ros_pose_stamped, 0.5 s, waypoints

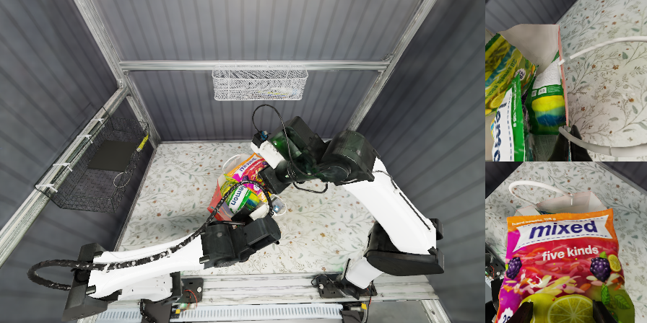R 237 -10 371, 41 41 -81, 66 -75 -5, 44. L 193 13 238, 76 -31 -57, -60 -66 -45, 2. Camera -51 62 797, 63 -1 -78, -3 -100 0
right_pose: {position: {x: 0.2371, y: -0.0101, z: 0.3708}, orientation: {x: -0.895, y: -0.327, z: -0.276, w: 0.129}}
right_gripper: {position: 0.0443}
left_pose: {position: {x: 0.1930, y: 0.0128, z: 0.2378}, orientation: {x: -0.786, y: 0.407, z: -0.464, w: 0.044}}
left_gripper: {position: 0.0021}

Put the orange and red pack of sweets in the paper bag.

right_pose: {position: {x: 0.2375, y: -0.0113, z: 0.3679}, orientation: {x: -0.898, y: -0.327, z: -0.267, w: 0.126}}
right_gripper: {position: 0.0393}
left_pose: {position: {x: 0.1857, y: 0.0106, z: 0.2402}, orientation: {x: -0.785, y: 0.420, z: -0.454, w: 0.033}}
left_gripper: {position: 0.0000}
